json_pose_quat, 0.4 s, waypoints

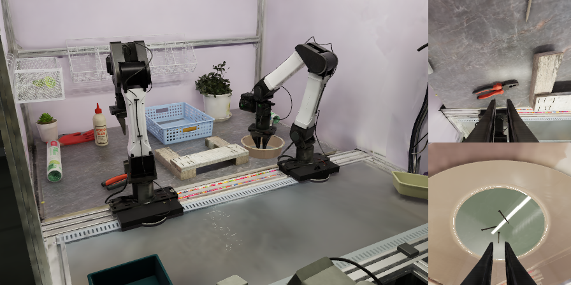R 177 -232 25, 1 0 -100, -77 -64 -1, 19. L 281 274 147, -1 0 -100, -3 -100 0, 20. Camera -931 530 587, 83 -41 -38, -44 -90 0
{"right": {"position": [0.177, -0.232, 0.025], "rotation": [0.001, -0.905, 0.426, -0.004], "gripper": 0.019}, "left": {"position": [0.281, 0.274, 0.147], "rotation": [0.001, -1.000, 0.013, 0.005], "gripper": 0.020}}

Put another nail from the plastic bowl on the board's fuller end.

{"right": {"position": [0.177, -0.232, 0.013], "rotation": [-0.003, -0.900, 0.436, 0.005], "gripper": 0.020}, "left": {"rotation": [0.001, -1.000, 0.013, 0.006]}}
